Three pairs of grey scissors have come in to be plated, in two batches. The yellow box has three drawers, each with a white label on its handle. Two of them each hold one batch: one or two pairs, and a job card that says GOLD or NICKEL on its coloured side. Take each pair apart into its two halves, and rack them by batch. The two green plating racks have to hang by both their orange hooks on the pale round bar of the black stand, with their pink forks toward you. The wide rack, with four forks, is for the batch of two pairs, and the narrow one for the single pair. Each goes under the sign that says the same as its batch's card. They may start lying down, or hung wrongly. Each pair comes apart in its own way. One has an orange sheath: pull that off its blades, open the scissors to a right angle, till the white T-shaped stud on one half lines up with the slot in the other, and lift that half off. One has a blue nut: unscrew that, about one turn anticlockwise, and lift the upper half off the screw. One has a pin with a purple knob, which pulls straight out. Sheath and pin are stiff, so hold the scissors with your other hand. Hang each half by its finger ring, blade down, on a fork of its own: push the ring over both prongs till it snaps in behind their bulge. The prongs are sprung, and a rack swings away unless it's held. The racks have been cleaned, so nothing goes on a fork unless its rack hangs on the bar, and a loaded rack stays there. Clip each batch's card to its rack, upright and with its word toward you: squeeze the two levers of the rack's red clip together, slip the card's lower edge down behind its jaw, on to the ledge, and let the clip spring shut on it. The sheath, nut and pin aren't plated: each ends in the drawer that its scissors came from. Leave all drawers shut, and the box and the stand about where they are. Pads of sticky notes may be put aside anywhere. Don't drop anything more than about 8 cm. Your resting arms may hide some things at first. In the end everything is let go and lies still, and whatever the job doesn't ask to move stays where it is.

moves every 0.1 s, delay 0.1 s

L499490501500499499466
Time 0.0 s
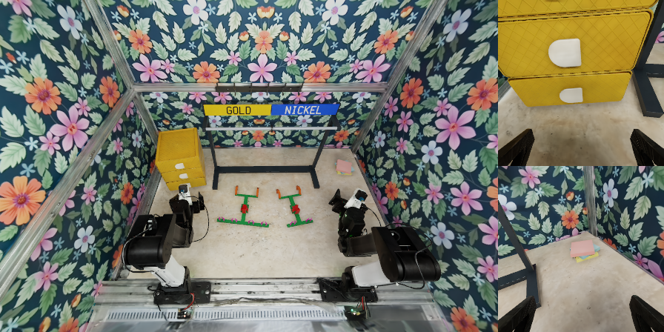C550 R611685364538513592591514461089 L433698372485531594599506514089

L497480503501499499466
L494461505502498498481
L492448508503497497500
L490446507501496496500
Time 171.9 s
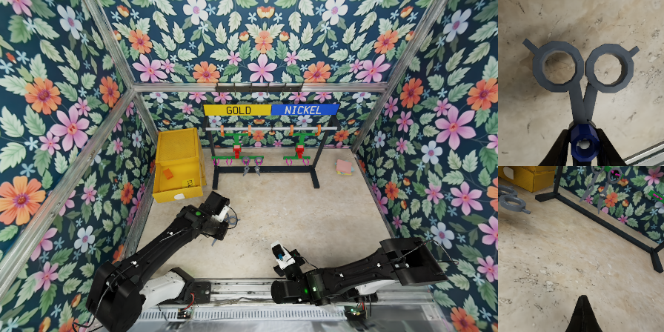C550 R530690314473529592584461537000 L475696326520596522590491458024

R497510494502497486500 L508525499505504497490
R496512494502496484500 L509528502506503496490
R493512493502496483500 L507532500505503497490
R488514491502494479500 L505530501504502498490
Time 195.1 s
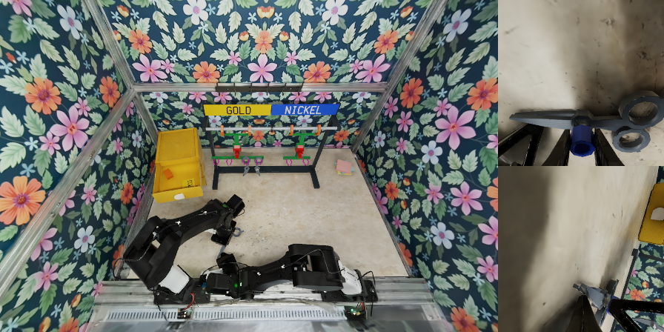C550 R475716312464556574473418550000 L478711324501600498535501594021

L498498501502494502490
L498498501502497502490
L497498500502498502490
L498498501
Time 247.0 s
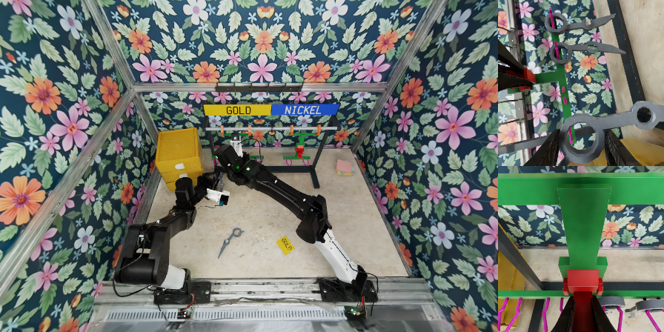C550 R491655398499542591600500501015 L469673380555519582480598490040

R501503499 L493486518507496499490
R501503499 L494486515507497499490
R501503499 L494488512507497499490
R501503499 L493490509506497499490
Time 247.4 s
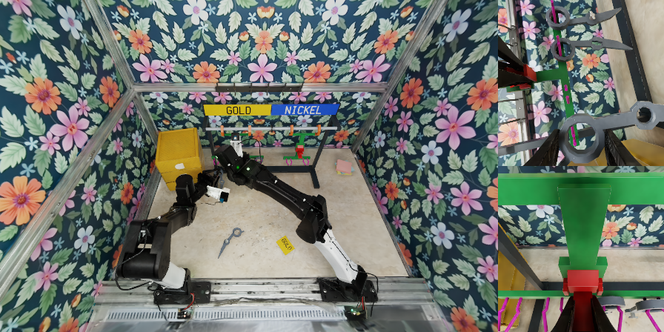C550 R491655398499542591600500501015 L469672383555518582481598491040

R501503499 L493491508506497499490
R501503499 L493490508506496499490
R501503499 L494490508506496499490
R501503499 L495490507506497499490
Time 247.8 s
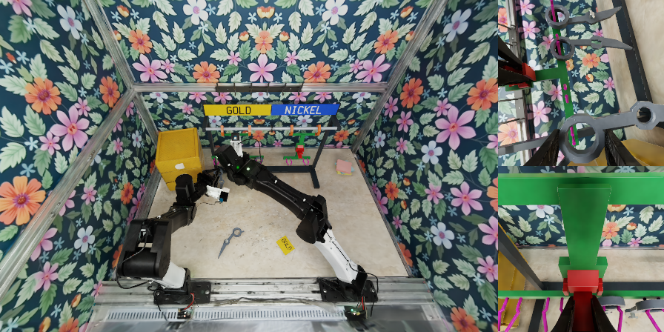C550 R491655398499542591600500501015 L469672384555518582481598492040

R501503499 L495490506506497499490
R501503499 L496491505505497499490
R501503499 L498493503503498499490
R501503499 L499496501
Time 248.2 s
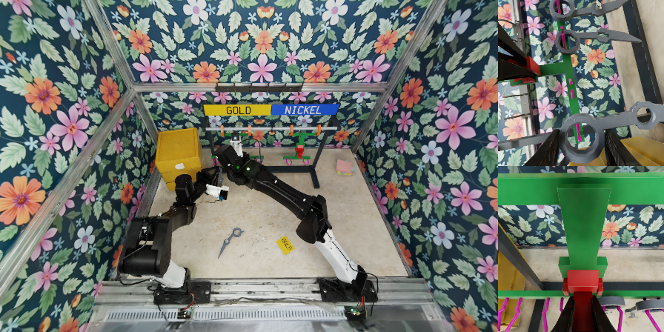C550 R491655398499542591600500501015 L468671385553514584481598495040

R501503499
R501503499
R501503499
R501503499
R501503499 L499501503500498501490
R501503499 L498502505501497501490
R501503499 L497502507502496501490
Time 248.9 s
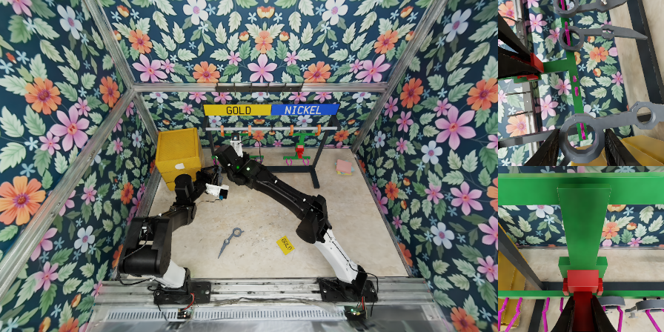C550 R491655398499542591600501501015 L467669386552512585482598497040

R501503499 L497502508503496501490
R501503499 L496501509504495501490
R501503499 L496499509504495502490
R501503499 L498497507504496501490
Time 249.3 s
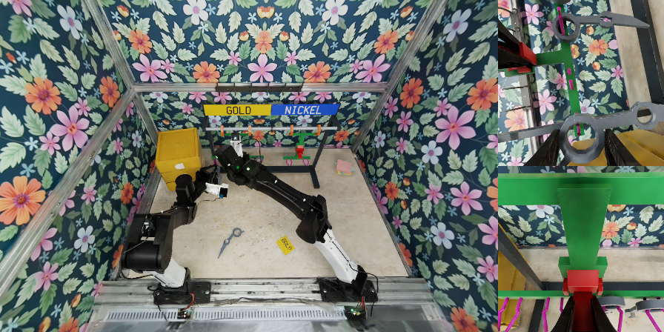C550 R491655398499542591600501501015 L465671388547512587482598497040

R501503499 L500496504503498501490
R501503499 L502497502
R501503499 L503499500
R501503499 L504500500
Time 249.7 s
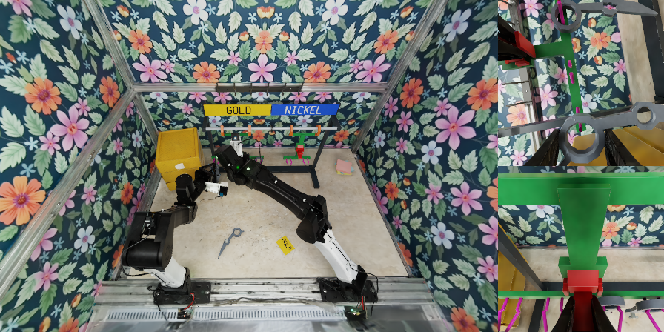C550 R491655398499542591600501501015 L464670390544510589482598498040

R501503500 L504500500
R501503499 L504501500
R501503499 L502501500
R501503499
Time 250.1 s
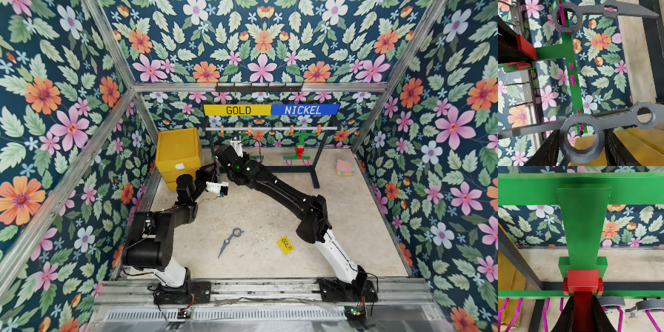C550 R491655398499542591600501501015 L465670390545510589482598499040

R501503499
R501503499
R501503499 L500500503500502501490
R501503499 L501500506499504500490
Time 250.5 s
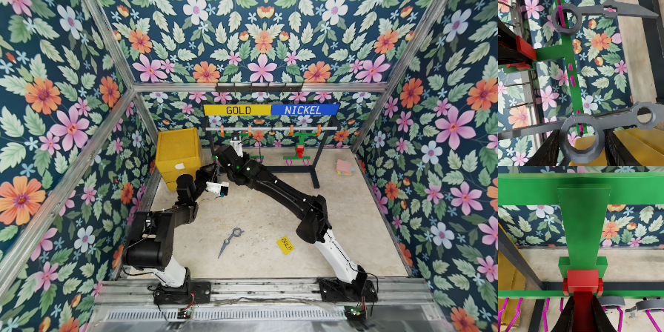C550 R491655398499542591600501501015 L465670390545509589481598499040

R501503499 L501500509499505500490
R501503499 L502502508497507500490
R501503499 L500504504497506500490
R501503500 L499506504496506500490
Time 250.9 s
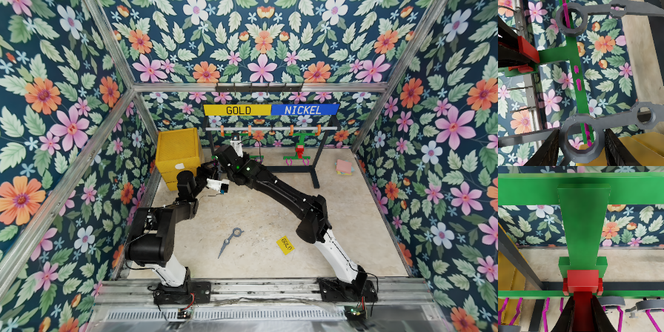C550 R491655398499542591600501501015 L466668393548508587481598502040

R501503499 L500506504496506500490
R501503499 L500506504496505500490
R501503500 L501505501496504500490
R500503499 L501504498497504500490
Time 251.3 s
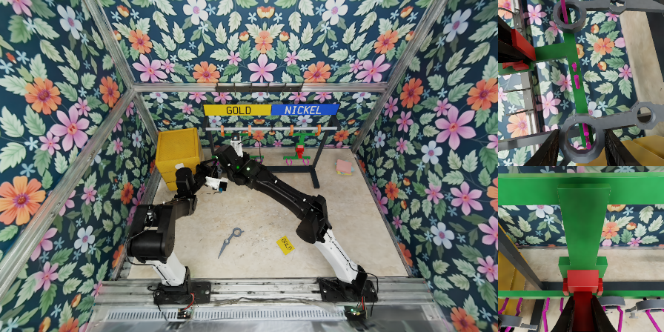C550 R491655398499542591600501501015 L466669395551510586480598501040

R500503499 L501504498497503500490
R500503499 L501504498498503499490
R500503499 L501504498498503499490
R500503499 L501504498498502499490
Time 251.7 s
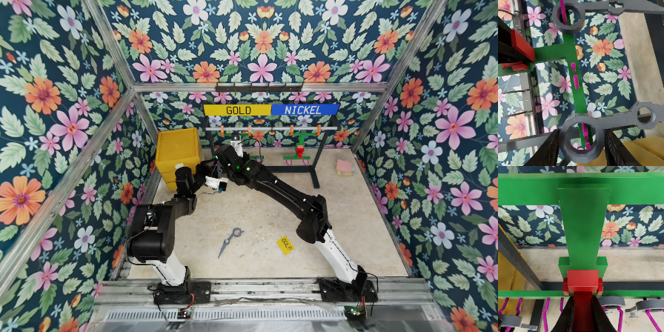C550 R491655398499542591600501501016 L466669395552510585480598500040

R500503499 L501503498
R500503499 L500502499
R500503499
R500503499
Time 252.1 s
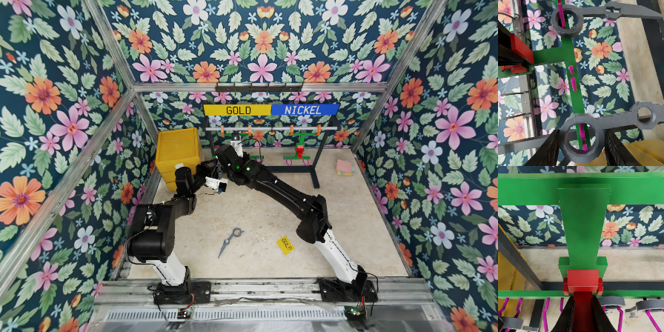C550 R491655398499542591600501501016 L466670395553511584480598500040

R500503499
R500503499
R500503499 L499501505500498500490
R500503499 L499501510501497500490
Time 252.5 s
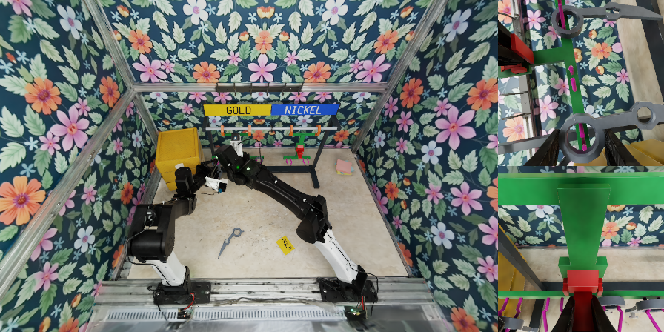C550 R491655398499542591600501501015 L466670395553511584481598499040

R500503499 L499501513501496500490
R500503499 L499501514502495500490
R500503499 L498500513502495500490
R500503499 L497501514502494500490
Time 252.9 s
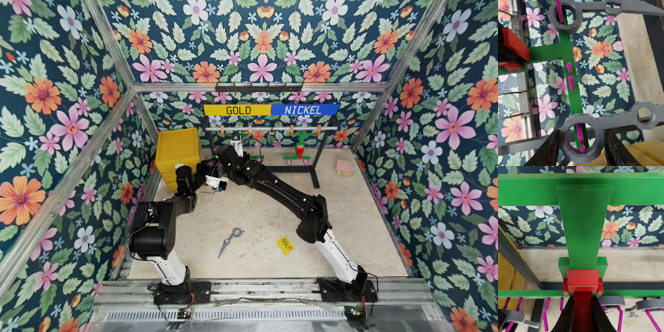C550 R491655399499542591600501500016 L466670397553510584481598500040

R500503499 L496501515501493501490
R500503499 L496502515501492501490
R501503500 L496502512501493501490
R500502500 L496502508501494500490
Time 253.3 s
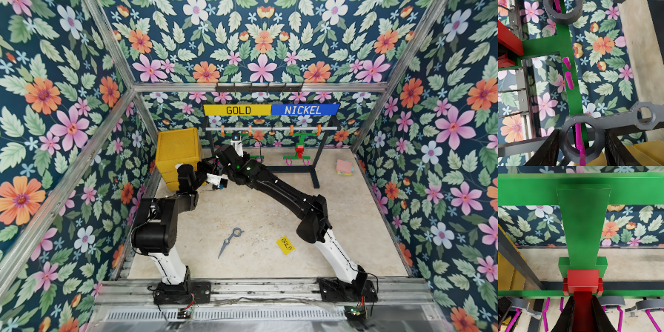C550 R491655398499542591600501501016 L466670400551510586481598500040

R500502500 L497500505501495500490
R500503500 L497499505501496500490
R500502500 L497499505501496501490
R500503500 L497500505501496501490
R500503500 L497499505501496501490
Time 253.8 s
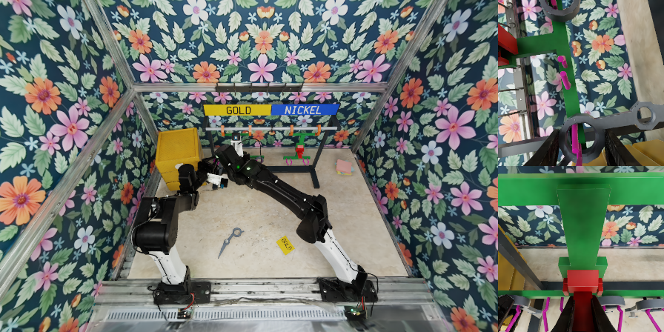C550 R491655399499542591600501500016 L466671401550510586481598500040

R501502500 L497499504501497500490
R500503500 L497500503501497500490
R500503500 L496500503
R500503500 L497500502
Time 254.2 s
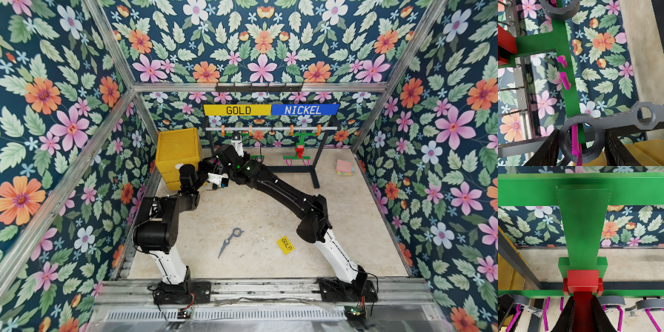C550 R491655399500542591600501500016 L466671401548509587481598501040

R500503500 L497500502
R500502500 L498500501
R500503500 L498500501500499500514
R500503500 L498500501499499500514
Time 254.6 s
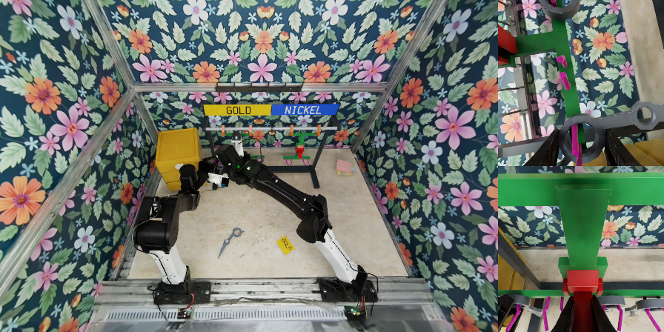C550 R491655399500542591600501500016 L466671402548509587481598501041

R500502500 L499500500499499500511
R500502500 L503501497
R500502500 L504503495499503500500
R500502501 L505502495499504500500
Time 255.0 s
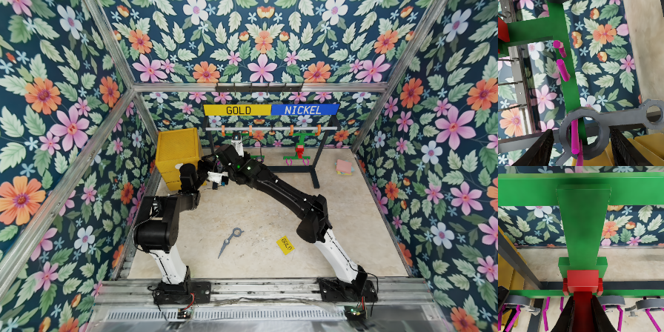C550 R491655399499543590600501500016 L465670403544509589480598500052

R500502501 L504502495499503500500
R500503501 L504502495499503500500
R499503501 L503502483
R499503501 L502502470
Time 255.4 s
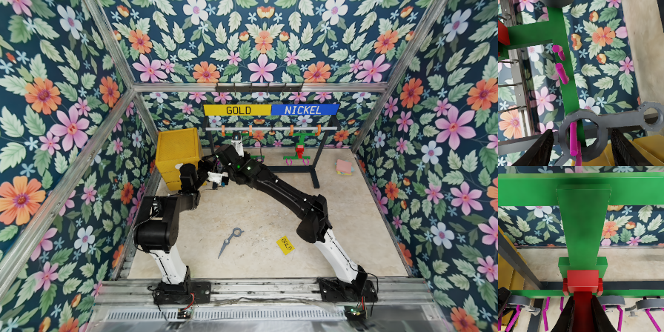C550 R491655399500543590600501500016 L465671402546510589481598499052

R500502501 L503501458499501500500
R499502501 L503499455499501500500
R499502501 L503500456498501501500
R499503501 L505506458494502501500
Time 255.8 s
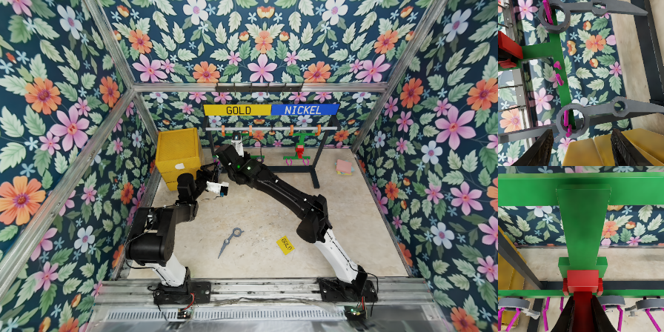C550 R491655399499543590600501500016 L465673390546512588480598496053

R499503501 L508513459489502502500
R499503501 L508519462486502502500
R499502501 L509525462482502503500
R499502501 L507530461479502503500
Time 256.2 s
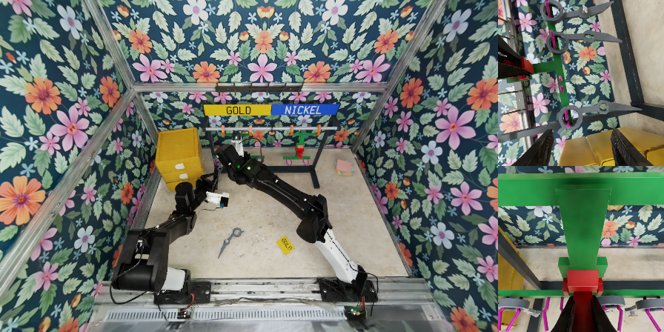C550 R491655399499543590600501500016 L467674377548520585480597489053

R499502501 L505529466480501503500
R499503501 L505532464478501504500
R499503501 L506535462475502504500
R499503501 L504530469479501504500
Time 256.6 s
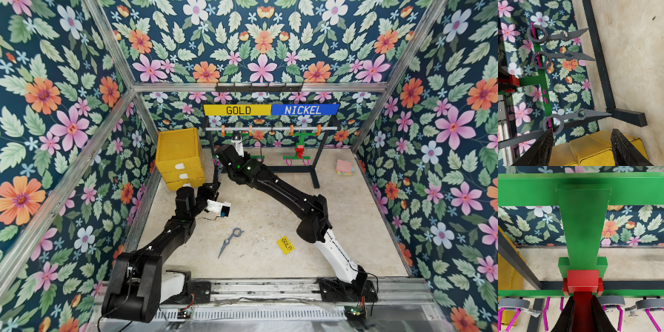C550 R491655399499543590600501500016 L470679366550534579477594474053

R499502501 L504530468478501504500
R499502501 L505529467476501504500
R499502501 L507527464473502504500
R499502501 L507522465473502504500
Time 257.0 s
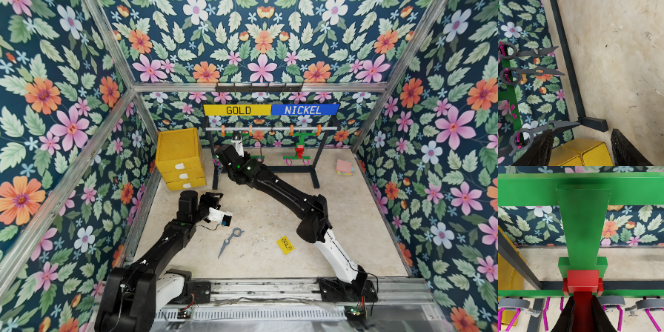C550 R491655399499543590600501500016 L473687356551552568473585455053

R499502501 L506518468473502504500
R499502501 L506519469472502504500
R499502501 L507518471471502504500
R499502501 L508520472470502504500
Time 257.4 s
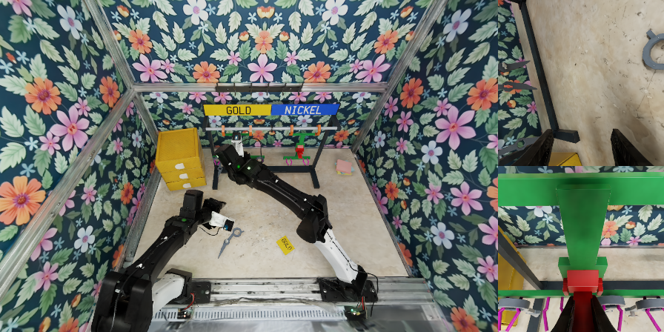C550 R491655399499543590600501500016 L475691348552568552469571437053

R499502501 L509519473470502504500
R499502501 L510517473471503504500
R499503501 L511515475471503504500
R499502501 L513514476471503503500
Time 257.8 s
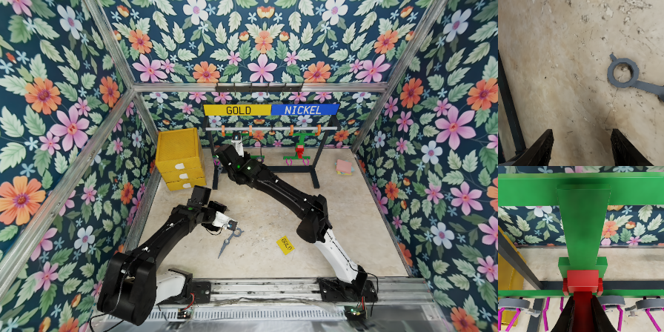C550 R491655399499543590600501500016 L478696342549582530465550421053

R499502501 L514514478471503502500
R499502501 L515513478471504502500
R499502501 L511508481478503501500
R499502501 L511507482481503500500
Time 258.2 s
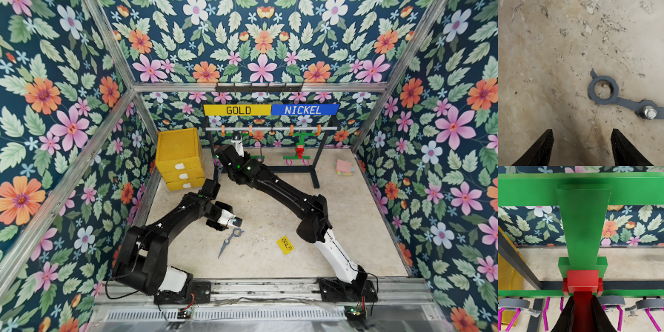C550 R491655399499543590600501500016 L482701340546588507461528412053

R499503501 L510505483482502500500
R499502501 L512506485482502500500
R499502501 L511505487484502500500
R499502501 L510504486485502500500
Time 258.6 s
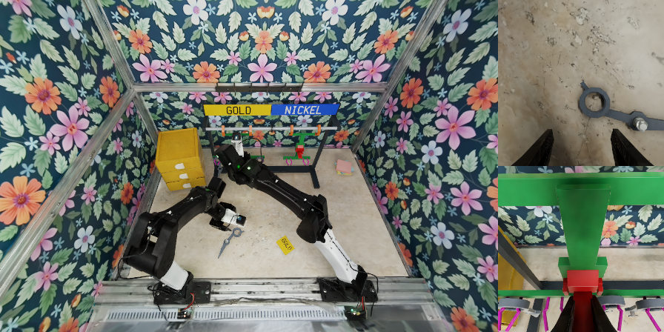C550 R491655399499543590600501500016 L485703338545589494460515410053

R499502501 L509503487486502500500
R499502501 L509503487486502500500
R499502501 L508503487487502499500
R499502501 L505501488489502499500
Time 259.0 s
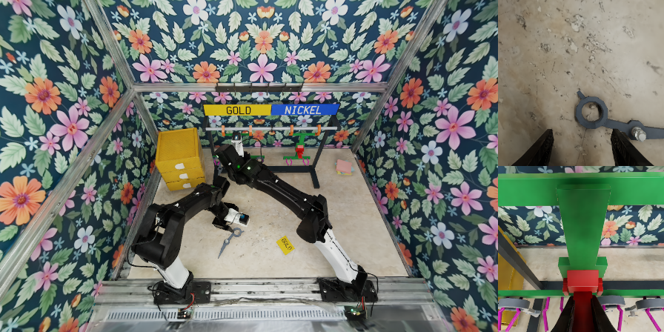C550 R491655398499543590600501500016 L488705337544589486459506409053

R499502501 L504500488492501499500
R499502501 L503498489493501499500
R499503501 L503498490494501499500
R499502501 L502498490494501499500
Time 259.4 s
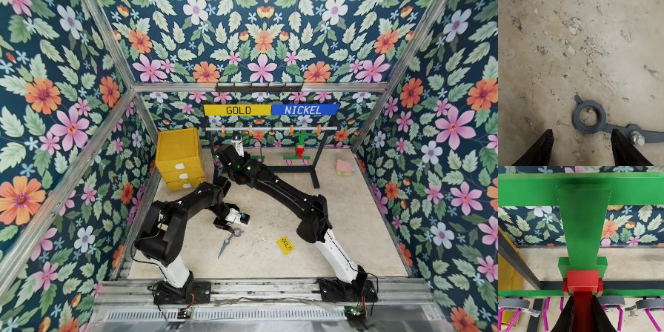C550 R492655398499543590600501500016 L488706336544588483459503409053

R499502501 L502498491495501499500
R499502501 L502499492495501499500
R499502501 L501499495497501500500
R499502501 L501500497
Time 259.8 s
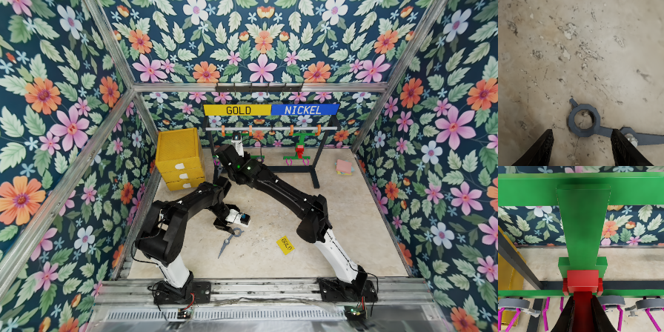C550 R492655398499543590600501500016 L489705335545587480458500409053

R499502501
R499502501
R499503501
R499502501
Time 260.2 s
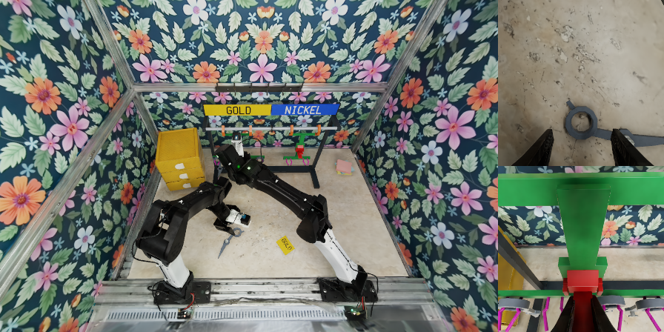C550 R492655398499543590600501500016 L489705334545587478458498409053

R499503501 L500508500500501500500
R499502501 L500515500
R499503501 L500516500
R499502501 L500517499501502499500
R499502501 L501516499
R499502501 L501516499
